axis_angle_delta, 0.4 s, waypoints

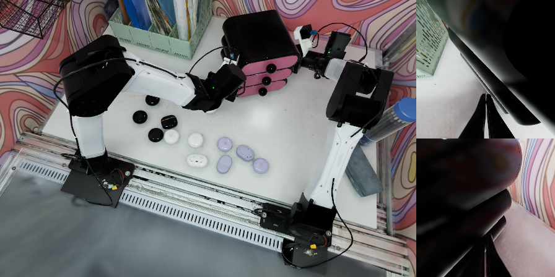R 563 -151 66, 26 94 -21, 96 -28 -6, 0. L 386 -1 77, 84 -8 -54, -13 -99 -5, 0. Camera -96 -66 696, 38 10 -92, 28 -96 0

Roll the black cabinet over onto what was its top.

right position: -1.5 6.0 2.3; rotation: 0.11 -0.42 0.90 6.5
left position: -3.6 0.4 1.2; rotation: -0.79 -0.55 -0.28 2.2
